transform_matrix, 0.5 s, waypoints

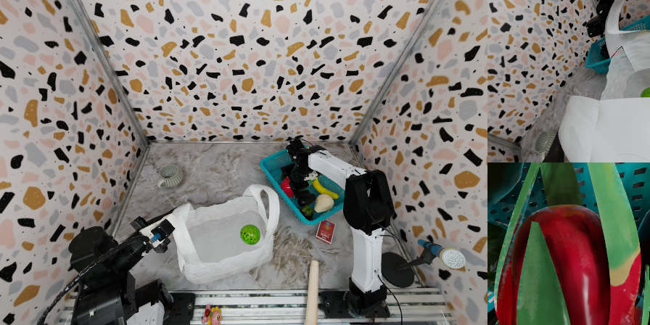R 424 -165 51, 11 7 -99, -94 -31 -13, 104. L 184 234 302, 82 -55 -17, -53 -62 -58, 7. Camera -54 60 794, 64 -2 -77, -1 -100 1
right matrix: 0.319 -0.941 0.110 0.424 -0.947 -0.313 0.067 -0.165 -0.029 -0.126 -0.992 0.051; gripper: 0.104
left matrix: -0.217 -0.530 0.820 0.184 -0.566 -0.616 -0.548 0.234 0.795 -0.583 -0.166 0.302; gripper: 0.007

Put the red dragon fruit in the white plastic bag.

right matrix: 0.320 -0.942 0.104 0.423 -0.947 -0.315 0.068 -0.163 -0.031 -0.120 -0.992 0.045; gripper: 0.105
left matrix: -0.215 -0.527 0.823 0.185 -0.571 -0.616 -0.543 0.235 0.793 -0.586 -0.168 0.301; gripper: 0.000
